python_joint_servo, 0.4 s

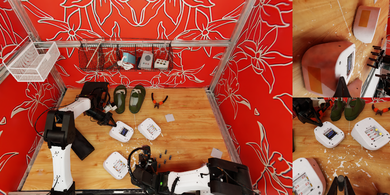R joints 80 84 29 12 49 48, 184 -21 96, 84 31 -45, 26 -95 -18, 9. L joints -6 127 96 -65 45 18, 386 144 67, -14 -70 -70, -30 -64 71, 0. Camera -110 -45 873, 67 0 -75, 0 -100 0
right.servo_j([1.396, 1.466, 0.500, 0.201, 0.861, 0.833])
right.gripper.move(0.009)
left.servo_j([-0.100, 2.224, 1.677, -1.136, 0.790, 0.319])
left.gripper.move(0.000)

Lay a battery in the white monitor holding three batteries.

right.servo_j([1.112, 1.580, 0.843, -0.147, 0.387, 0.955])
right.gripper.move(0.000)
left.servo_j([-0.100, 2.237, 1.655, -1.134, 0.731, 0.321])
